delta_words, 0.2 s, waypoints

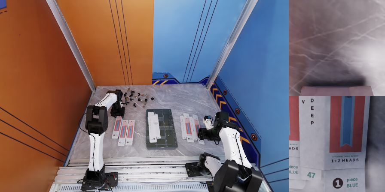R 368 763 324, -7 97 25, 99 9 -8, 69. L -226 819 518, 0 100 -9, 100 0 -4, 48. Camera 847, -2 74 67, 100 3 0

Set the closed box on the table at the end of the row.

R down 14 near 5 tipaway 0 open 1 L down 1 away 2 open 18
